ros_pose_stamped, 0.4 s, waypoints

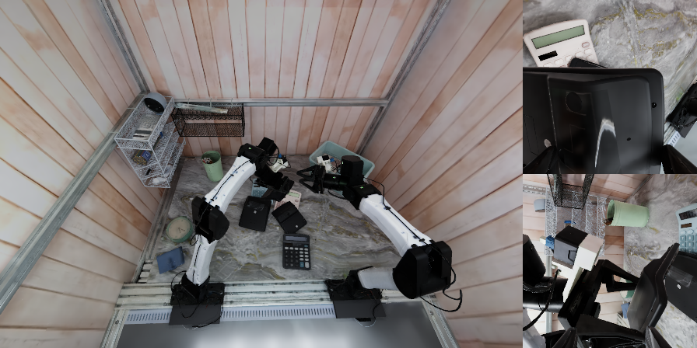R 349 -106 293, 42 87 -28, 1 -31 -95, 50. L 342 -22 227, -4 -53 -85, -59 -67 45, 80. Camera -120 66 893, 63 -2 -78, -3 -100 0
right_pose: {position: {x: 0.3488, y: -0.1062, z: 0.2930}, orientation: {x: -0.790, y: 0.123, z: -0.175, w: 0.575}}
right_gripper: {position: 0.0499}
left_pose: {position: {x: 0.3424, y: -0.0222, z: 0.2271}, orientation: {x: 0.911, y: -0.305, z: 0.067, w: 0.270}}
left_gripper: {position: 0.0796}

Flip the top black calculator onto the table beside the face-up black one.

right_pose: {position: {x: 0.3513, y: -0.1063, z: 0.2854}, orientation: {x: -0.789, y: 0.122, z: -0.181, w: 0.575}}
right_gripper: {position: 0.0500}
left_pose: {position: {x: 0.3485, y: -0.0223, z: 0.2621}, orientation: {x: 0.898, y: -0.313, z: 0.125, w: 0.282}}
left_gripper: {position: 0.0552}
